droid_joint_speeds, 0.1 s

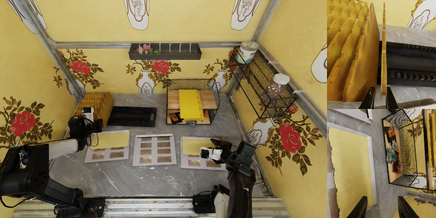R joints -33 43 21 -24 -44 -105, 241 -324 120, 79 31 -54, 60 -15 79, 43. L joints 4 92 36 26 11 -4, 427 304 97, 86 -13 -49, -7 -99 14, 15. Camera -76 -70 799, 64 -1 -77, -3 -100 -1

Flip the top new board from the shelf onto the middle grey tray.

[0.00, 0.00, 0.00, 0.00, 0.00, 0.00, 0.50, 0.00, -0.73, -0.30, -0.32, -0.05, 0.09, 0.83]
